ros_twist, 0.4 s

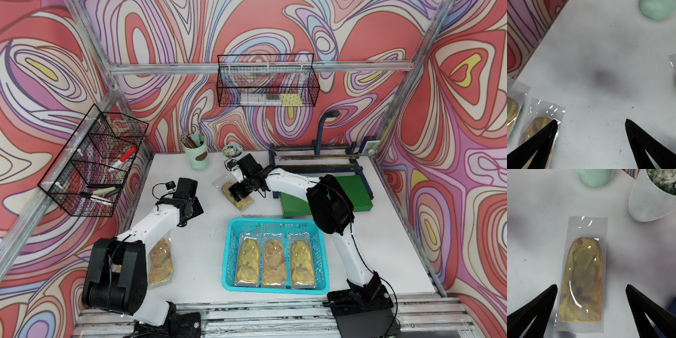R 461 37 72, 46 37 -80, 63 -78 0, 92. L 355 267 97, 48 26 -84, 40 -91 -5, 92. Camera -142 52 880, 65 -8 -75, -13 -99 -1

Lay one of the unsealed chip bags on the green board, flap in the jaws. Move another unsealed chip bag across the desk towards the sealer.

right_twist: {linear: {x: 0.000, y: -0.002, z: 0.000}, angular: {x: 0.00, y: 0.00, z: 0.01}}
right_gripper: {position: 0.092}
left_twist: {linear: {x: -0.088, y: 0.075, z: -0.005}, angular: {x: -0.01, y: 0.07, z: -0.18}}
left_gripper: {position: 0.092}
